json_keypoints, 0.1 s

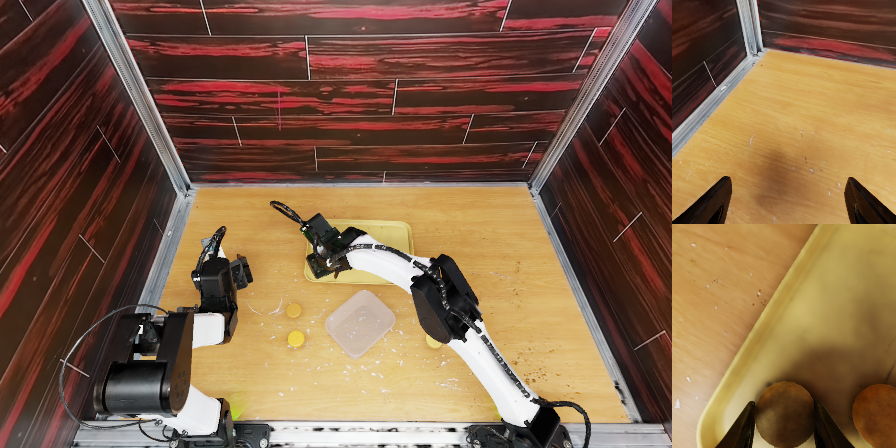R 429 107 20, 39 23 -89, 50 -86 0, 40. L 383 355 99, 86 29 -41, 32 -95 1, 78. Camera -116 57 885, 62 1 -78, 1 -100 -1
{"right": {"points": [382.2, 79.4, 126.6, 414.0, 133.2, 19.8, 444.4, 80.9, 19.7]}, "left": {"points": [279.3, 320.4, 149.0, 398.6, 308.7, 99.6, 367.0, 401.8, 99.0]}}

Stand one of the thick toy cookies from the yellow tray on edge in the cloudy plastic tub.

{"right": {"points": [377.6, 57.8, 160.8, 404.9, 119.5, 57.8, 432.2, 72.8, 51.5]}, "left": {"points": [256.4, 292.9, 153.7, 370.8, 266.6, 105.0, 358.9, 349.5, 104.4]}}
